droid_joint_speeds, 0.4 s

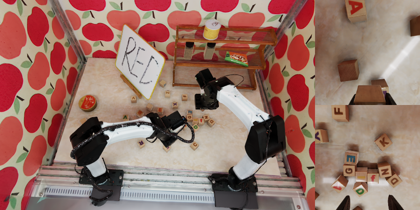R joints 25 97 80 -61 5 22, 327 -163 144, 23 1 -97, 5 -100 0, 48. L joints -61 96 64 -42 -3 -8, 182 -1 82, 18 -22 -96, -79 -62 0, 30. Camera -149 27 955, 50 3 -86, 5 -100 -1

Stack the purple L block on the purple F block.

[0.08, 0.41, 0.19, 0.09, -0.01, 0.26, 0.50, -0.19, -0.08, -0.21, 0.10, -0.10, -0.29, 0.83]
